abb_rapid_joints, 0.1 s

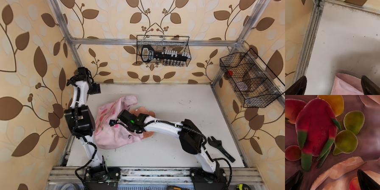R joints 64 129 106 -35 4 -24, 258 198 97, 30 46 -84, 95 -13 28, 91. L joints 14 116 110 -57 0 0, 478 429 188, 44 11 -89, 25 -97 0, 86. Camera -140 83 917, 63 -1 -77, 0 -100 1
T_ROB_R: MoveAbsJ [63.8,128.9,106.4,-34.7,3.9,-23.7], vmax, fine, tool0;
T_ROB_R: g_MoveTo 90.7;
T_ROB_L: MoveAbsJ [13.8,115.9,110.2,-57.2,0.3,0.4], vmax, fine, tool0;
T_ROB_L: g_MoveTo 85.7;

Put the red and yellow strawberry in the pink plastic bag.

T_ROB_R: MoveAbsJ [59.7,122.4,104.6,-45.6,10.6,-18.5], vmax, fine, tool0;
T_ROB_R: g_MoveTo 86.2;
T_ROB_L: g_MoveTo 86.1;
